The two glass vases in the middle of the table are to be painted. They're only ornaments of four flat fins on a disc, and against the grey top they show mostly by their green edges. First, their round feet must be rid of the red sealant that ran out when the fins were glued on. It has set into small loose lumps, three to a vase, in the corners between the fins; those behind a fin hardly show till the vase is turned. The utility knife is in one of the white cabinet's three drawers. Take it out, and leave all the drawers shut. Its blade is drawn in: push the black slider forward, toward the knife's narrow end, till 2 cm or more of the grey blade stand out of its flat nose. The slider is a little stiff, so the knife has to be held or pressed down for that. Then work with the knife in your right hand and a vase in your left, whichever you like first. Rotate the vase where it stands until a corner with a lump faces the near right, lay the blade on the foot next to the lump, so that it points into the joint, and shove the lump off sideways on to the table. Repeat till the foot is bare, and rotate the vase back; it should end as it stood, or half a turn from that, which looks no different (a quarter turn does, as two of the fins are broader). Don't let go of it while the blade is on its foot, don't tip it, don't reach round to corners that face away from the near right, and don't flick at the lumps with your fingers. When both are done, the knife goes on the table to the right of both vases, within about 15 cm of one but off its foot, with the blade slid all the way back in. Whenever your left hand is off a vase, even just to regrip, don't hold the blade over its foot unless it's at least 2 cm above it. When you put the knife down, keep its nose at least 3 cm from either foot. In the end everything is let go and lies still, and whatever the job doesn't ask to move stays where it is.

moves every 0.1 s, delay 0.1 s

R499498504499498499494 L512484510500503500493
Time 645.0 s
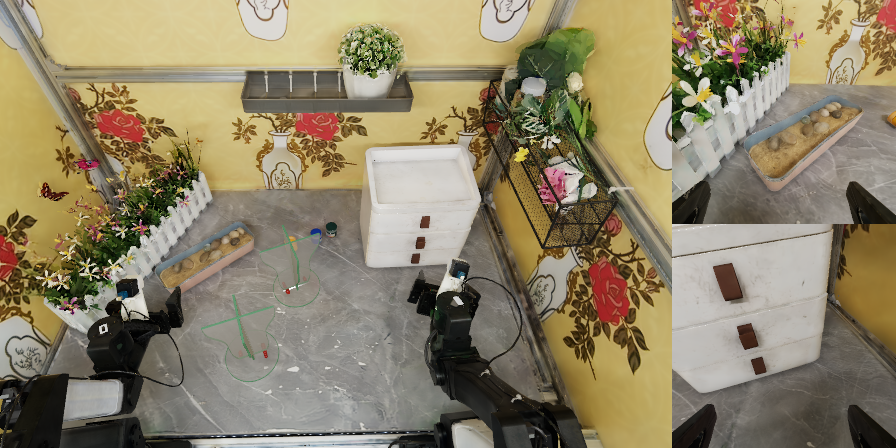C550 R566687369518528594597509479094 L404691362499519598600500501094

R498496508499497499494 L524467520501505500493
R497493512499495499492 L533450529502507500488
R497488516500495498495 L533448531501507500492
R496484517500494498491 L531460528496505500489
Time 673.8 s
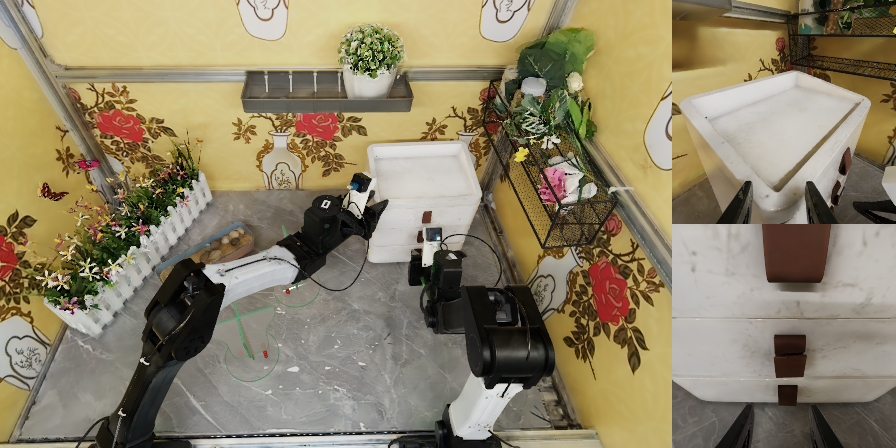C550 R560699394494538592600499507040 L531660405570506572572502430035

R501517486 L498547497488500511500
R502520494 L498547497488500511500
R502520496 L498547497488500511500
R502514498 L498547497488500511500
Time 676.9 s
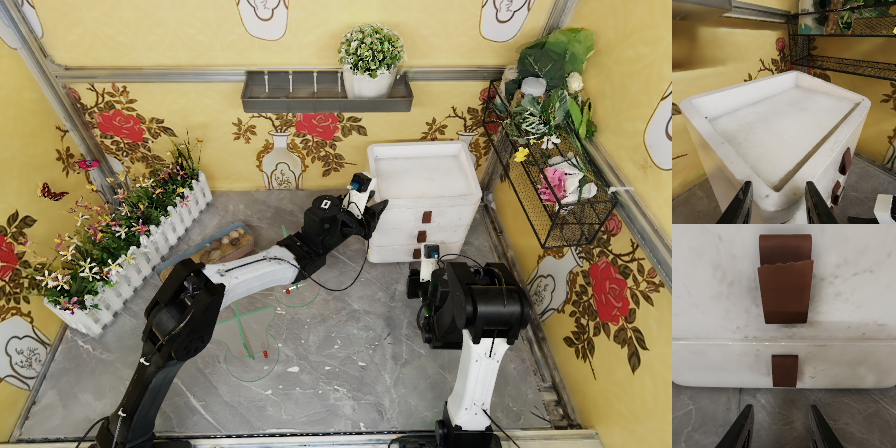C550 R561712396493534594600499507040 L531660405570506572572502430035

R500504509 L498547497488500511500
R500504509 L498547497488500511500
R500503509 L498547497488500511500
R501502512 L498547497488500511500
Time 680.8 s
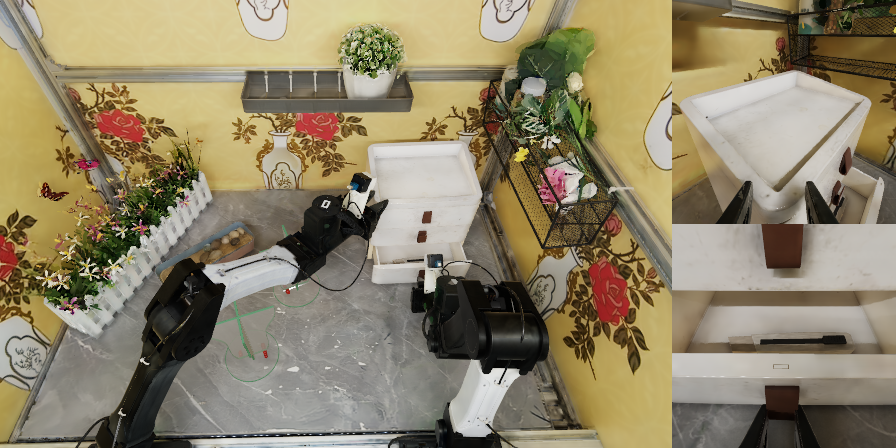C550 R562713384494547588600500507020 L531660405570506572572502430035

R503500470491500500490 L498547497488500511500
R502500479494500500490 L498547497488500511500
R502500482495500500490 L498547497488500511500
R502500483495500500490 L498547497488500511500
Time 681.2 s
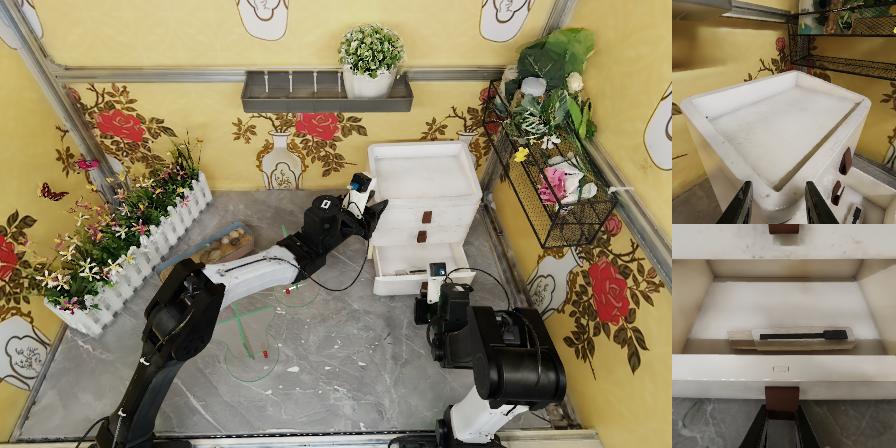C550 R562713375494554584600500507020 L531660405570506572572502430035

R503500483495500500490 L498547497488500511500
R503500483496500500490 L498547497488500511500
R502500485496500500490 L498547496488500511500
R502500485496500500490 L498547497488500511500
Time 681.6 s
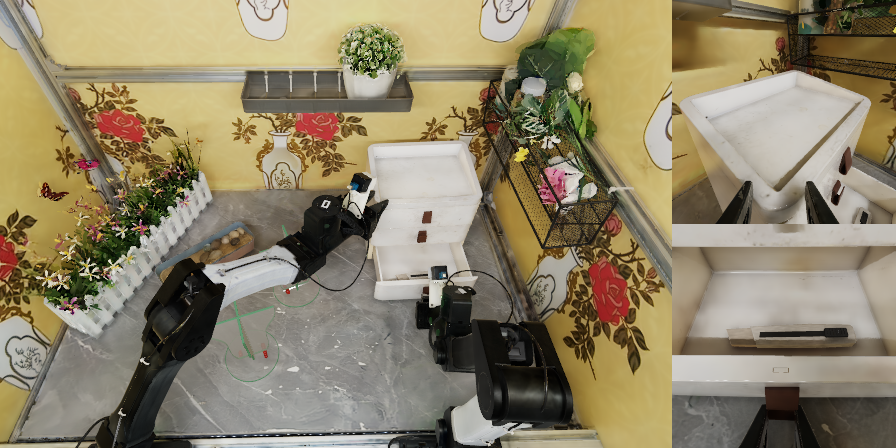C550 R563713371494557582600500507020 L531660405570506572572502430035

R502500485496500500490 L498547497488500511500
R502500487 L498547497488500511500
R502500490 L498547497488500511500
R502500493 L498547497488500511500
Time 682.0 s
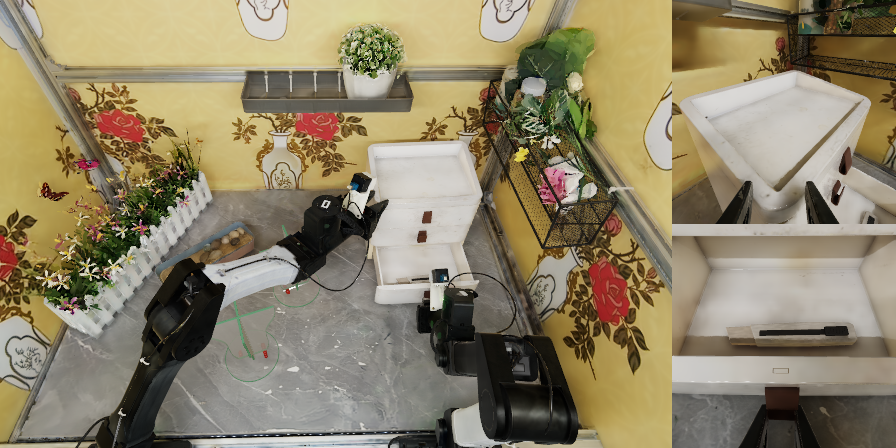C550 R563713368494559580600500507020 L531660405570506572572502430035

R501500494 L498547497488500511500
R501500494 L498547497488500511500
R501500494 L498547497488500511500
R501500495 L498547497488500511500
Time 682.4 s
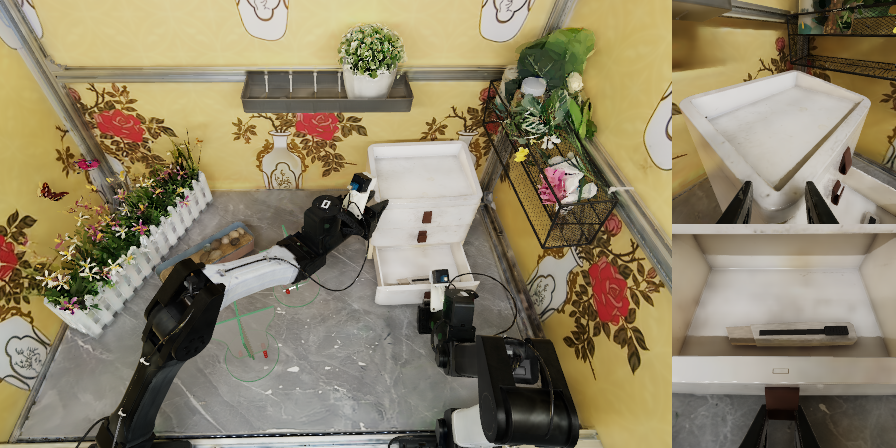C550 R563713367494560580600500507020 L531660405570506572572502430035

R501500497 L498547497488500511500
L498547497488500511500
L498547497488500511500
L498547497488500511500
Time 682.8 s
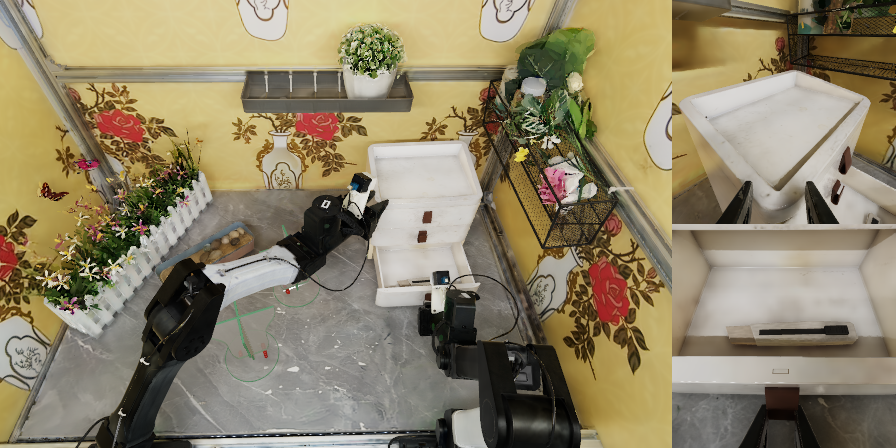C550 R563713366494560580600500508020 L531660405570506571571502430035

L498547497488500511500
L498533497488500511500
L498520497488500511500
L498519497488500511500
L497510496489500509500
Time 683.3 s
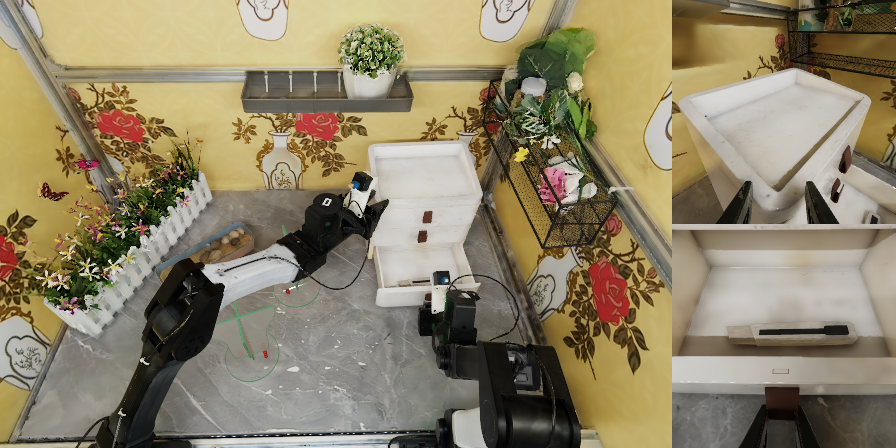C550 R563713366494560580600500508020 L531660405570509571571502430035

L497502496491500508500
L497496496492500507500
L496492496493500505500
R500500497 L496493496495500504500
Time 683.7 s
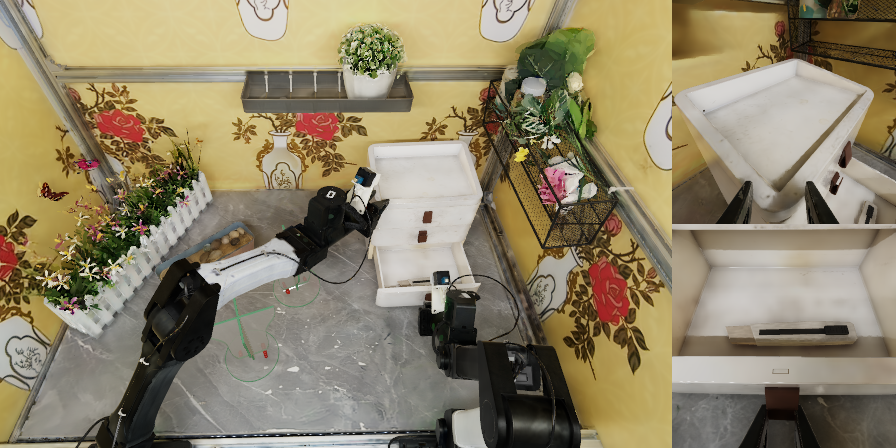C550 R563713366494560580600500507020 L531660405569516571571502430035

R500500494 L496493496496500502500
R499500491 L496493496497500501500
R499500491 L496493496
R499500493 L496493496
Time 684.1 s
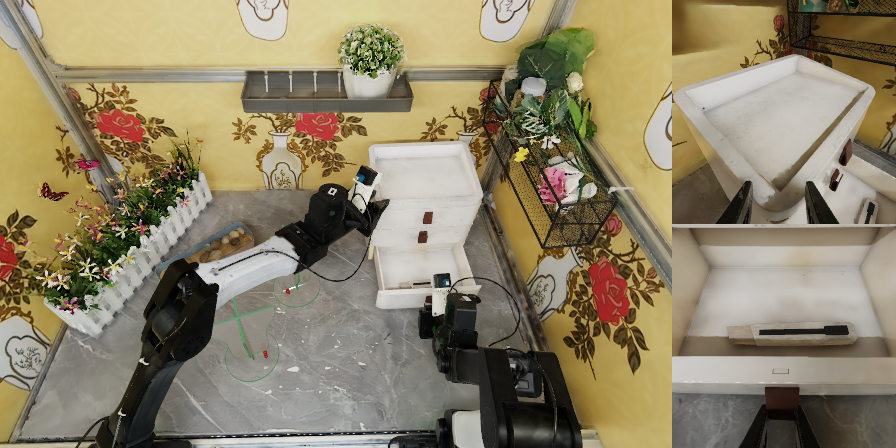C550 R563713364494560580600500507020 L531660405569519570571502430035

R499500493 L496493497
R498500493 L495493498
R498500494 L495493499
R498500496 L497490500
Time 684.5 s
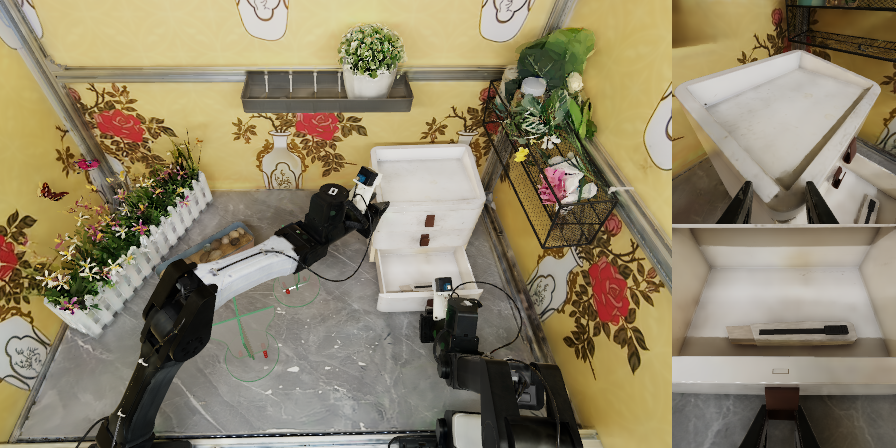C550 R564713362495560580600500506020 L531661404569522569570500429035

R498500499 L498490500
R498500500 L499490500
R498500500 L499490501
R498500500 L499490501
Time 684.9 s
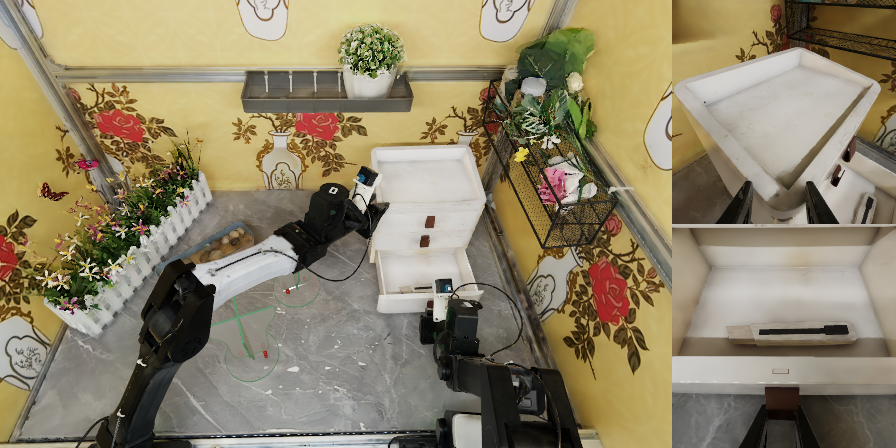C550 R564713362495560580600500506020 L531661403569523568570500429035

L499490501
R498500500 L499491501
R498500500 L500491501
L500491501
R498500500 L500491500
L500491500
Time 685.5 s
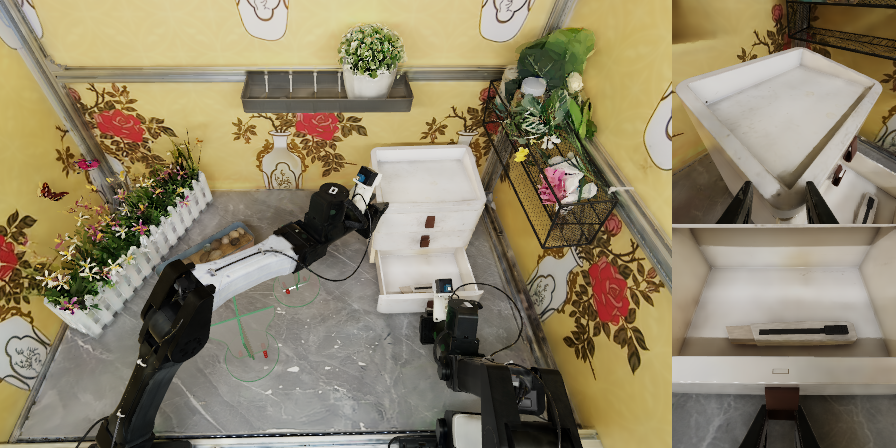C550 R564713362495560580600500506020 L531661403569524569571500429035

L501492500
L501492500
L501492500
L501492500
L501492499
L501493499
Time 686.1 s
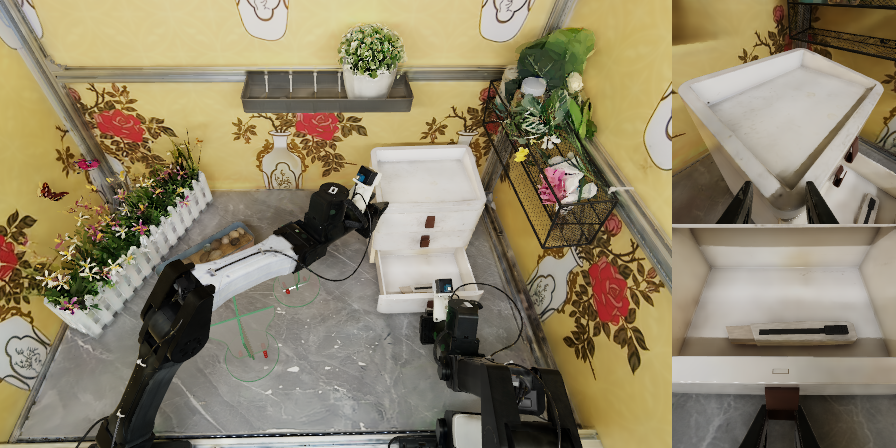C550 R564713361495560580600500506020 L531660403568523569571500430035

L501495500
L501498500
hold
hold
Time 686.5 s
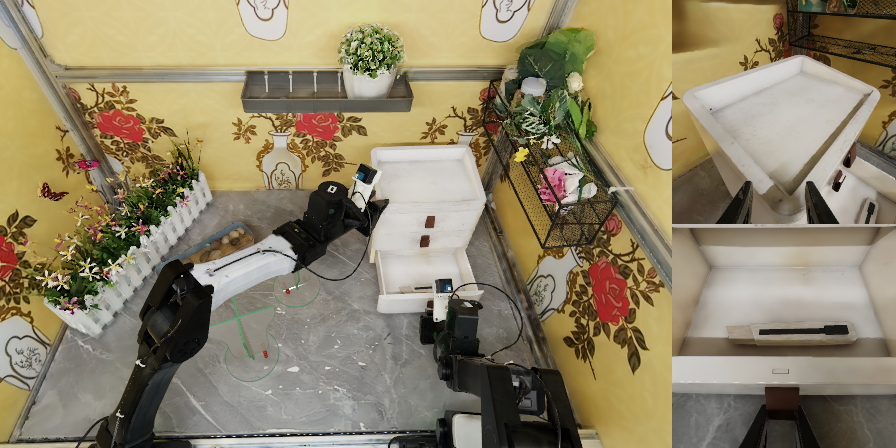C550 R564713361495560580600500506020 L531658403569521570571500430035

hold
R500500500500500500523 L503502501496500504500
R500500500500500500523 L506502503493501507500
R501489491500500499520 L508504504491501510500
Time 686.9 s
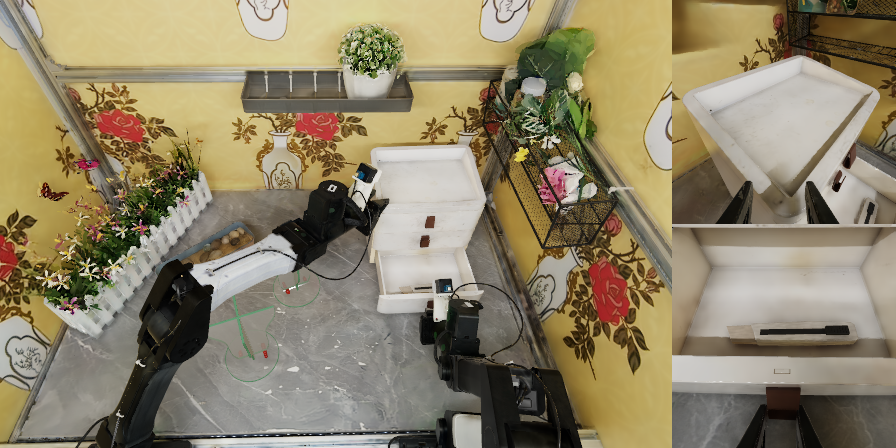C550 R563713361494560580600500508031 L531656403569521569571500430035

R505479481499501498500 L509520505487501514500
R505473483496491493500 L507550503486501515500
R504481486489482488500 L505571502485500516500
R503490493483473483500 L502578500486500514500
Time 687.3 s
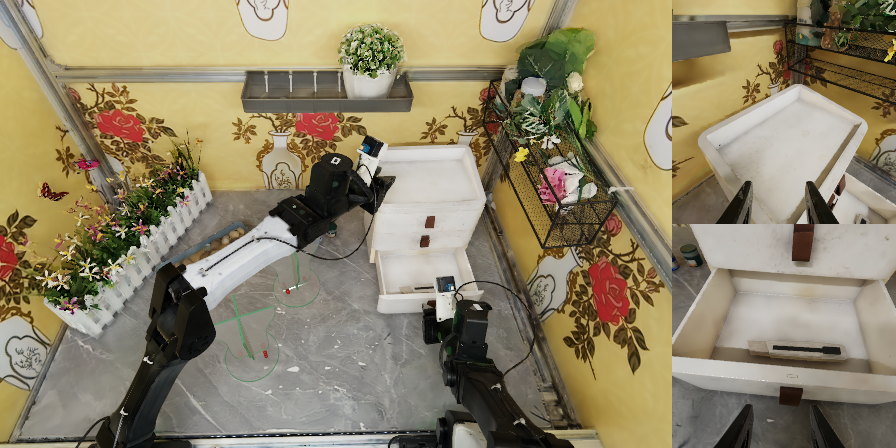C550 R563701360490554584599494515041 L533644405569522569571501430035

R498492495481467481500 L502571501489500512500
R496491497482463480500 L502568500489500511500
R496490498483462479500 L501565500489500511500
R497492502484461479500 L501566499489500512500
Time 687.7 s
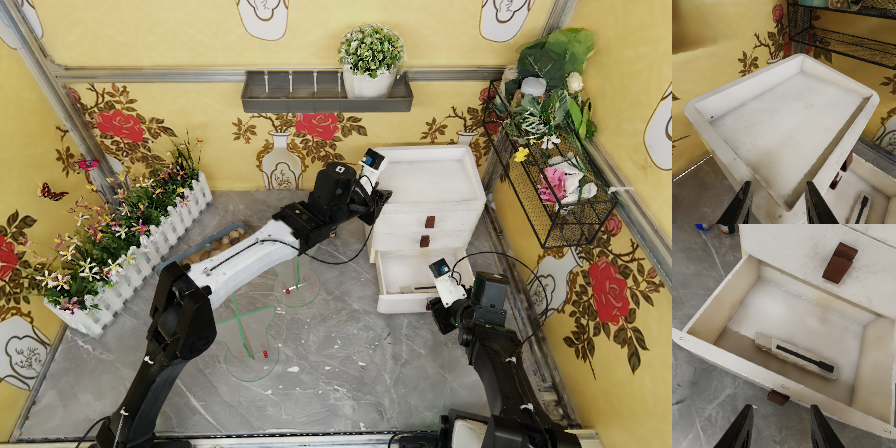C550 R563695362477567571586480547041 L532653404567531568571501430035

R498497503483461478500 L500570498488500513500
R500503508483461478500 L499574498487500514500
R501506511483461478500 L498575497486500514500
R501509515484461478500 L499566497488500512500
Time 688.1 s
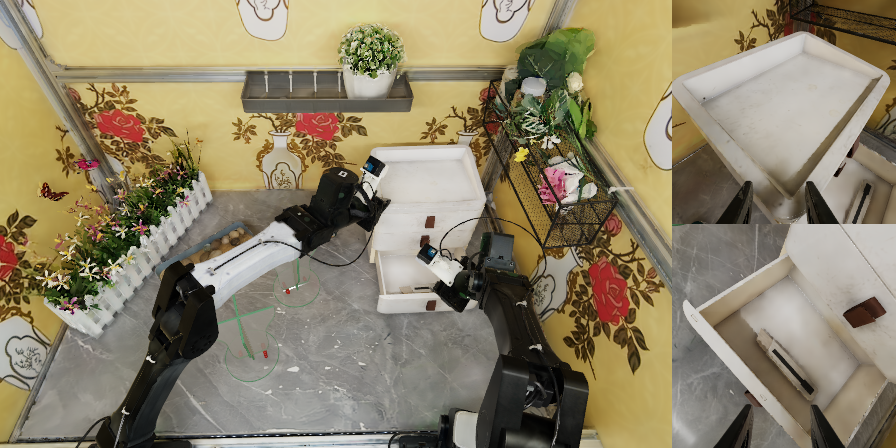C550 R564690368470578555560471574041 L532659404565536566571501430035

R502511517484461477500 L499562497489500511500
R504514516484463476500 L499562497489500511500
R507516515483464476500 L499562497489500511500
R507524505485473480500 L499562497489500511500
